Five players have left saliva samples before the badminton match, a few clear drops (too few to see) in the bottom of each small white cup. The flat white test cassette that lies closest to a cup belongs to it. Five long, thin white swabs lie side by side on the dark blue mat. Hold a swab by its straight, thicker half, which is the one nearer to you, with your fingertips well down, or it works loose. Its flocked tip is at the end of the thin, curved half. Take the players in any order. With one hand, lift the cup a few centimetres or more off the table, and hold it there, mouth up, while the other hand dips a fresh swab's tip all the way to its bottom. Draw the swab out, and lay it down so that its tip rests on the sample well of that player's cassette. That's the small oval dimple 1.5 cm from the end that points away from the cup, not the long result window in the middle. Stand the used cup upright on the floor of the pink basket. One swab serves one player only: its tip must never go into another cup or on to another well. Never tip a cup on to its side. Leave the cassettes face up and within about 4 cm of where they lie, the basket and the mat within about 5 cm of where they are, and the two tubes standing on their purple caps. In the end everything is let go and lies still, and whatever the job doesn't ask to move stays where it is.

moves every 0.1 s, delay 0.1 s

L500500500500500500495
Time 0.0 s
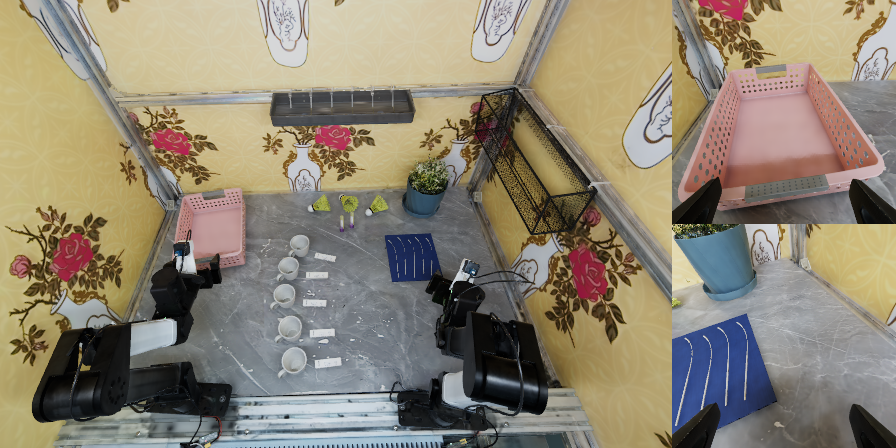C551 R579701364526542587594510467092 L397687378494527596600506505093

L500500500500500500495
L500500500500500500494
L500500500500500500495
hold
hold
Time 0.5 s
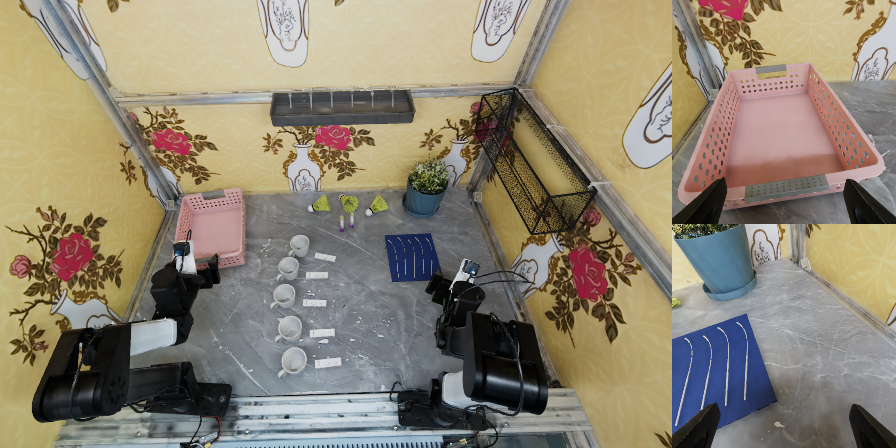C551 R579701364526542587594510467092 L397687378494527596600506505085

hold
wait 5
R492517484483499504460 L498514493491496495500
R483535469466498508460 L496527487482492491500
R467515481460492507460 L502532467469483483500
R454495498457487506467 L509531450460476478500
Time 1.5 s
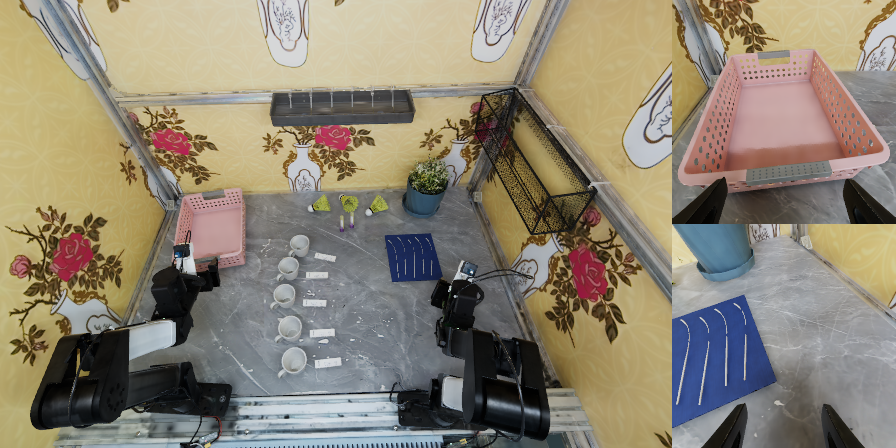C551 R576704361523554581594509467049 L397691376491536593600502509084

R444486513458483503476 L528513439461479481500
R441487517459483500492 L537506430461481486500
R439503531471484498500 L550504425466489495500
R438510546485485497500 L554496426473494502500
R456529537496491498500 L556494426484504509500
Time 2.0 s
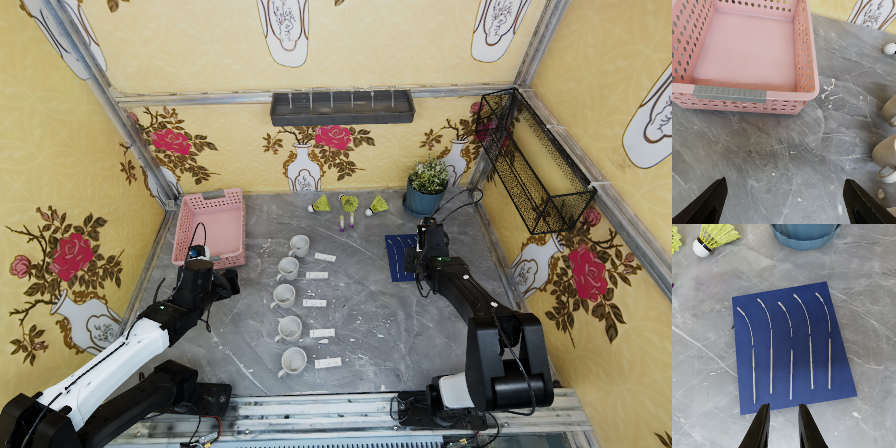C551 R551693377503580560600503492021 L419688359497566575598487515084

R473541528502495499500 L554493429494511513500
R492545509501500499500 L561500423501526510500
R500544498498501499500 L569503419504537504500
R500531497 L563507420504539499500
R499520501500501499500 L557512424504537498500
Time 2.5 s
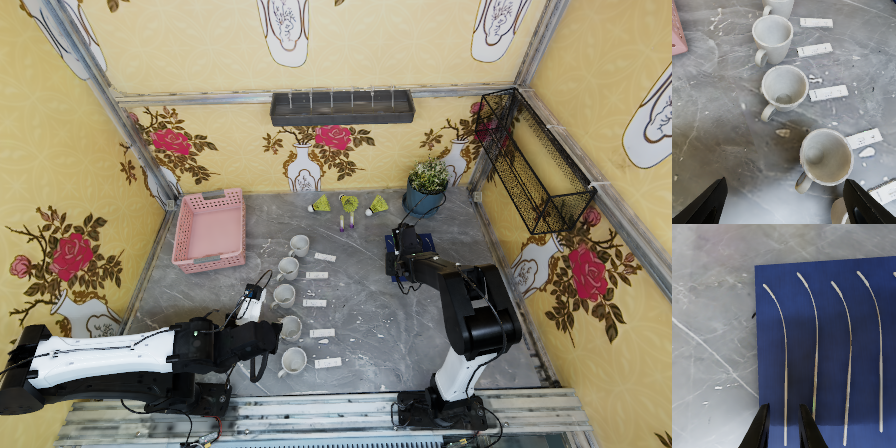C551 R543711381500585553600501499021 L453689325523574563595496470084

R499513504 L537517444503526499500
R499511503 L519521462503517501500
R499509500500501499500 L504515484503507501500
R500507499 L497510496504502502500
R499504500 L497503502503499501500
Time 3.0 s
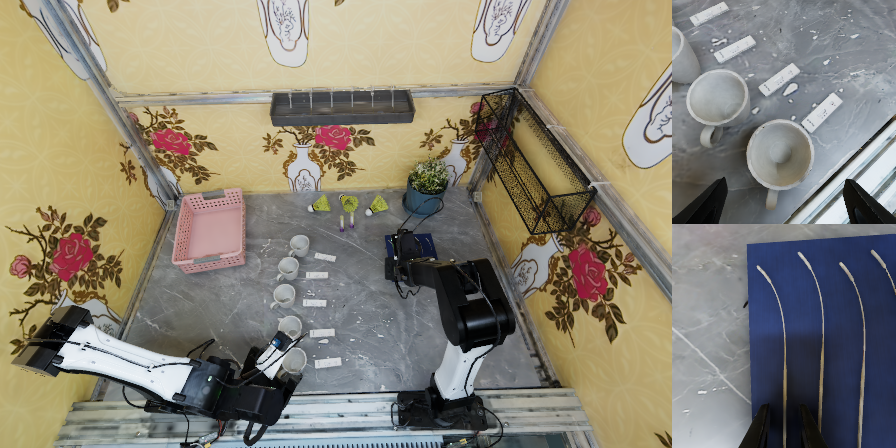C551 R543716381500585553600500499021 L466696304542574552579498439084

R499504500 L497501504503498500500
R499504500 L497500504503498500500
R500504500 L496500504503498500500
R500503500 L496500505503498501500
R500504499 L496500504503498501500
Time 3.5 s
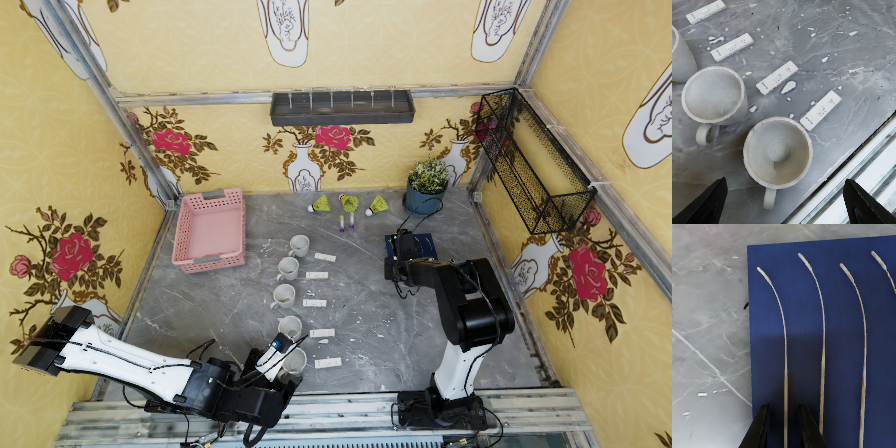C551 R542716381501584553600500498021 L466697304542574552579498438084

R500504498 L497500504503499501500
R500503498 L497500503
R500503497 L497501502
R500503497 L497501501
R500503497 L498501500
